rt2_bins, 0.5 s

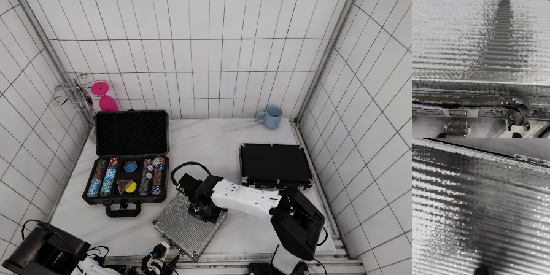R 178 -50 79, 7 7 -99, -42 -90 -10, 0. L 64 66 30, 74 -53 -43, -56 -82 4, 47. Camera -126 -59 881, 65 -1 -76, -1 -100 -1

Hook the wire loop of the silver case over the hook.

0 128 128 128 128 128 128 255 118 132 133 157 130 159 122
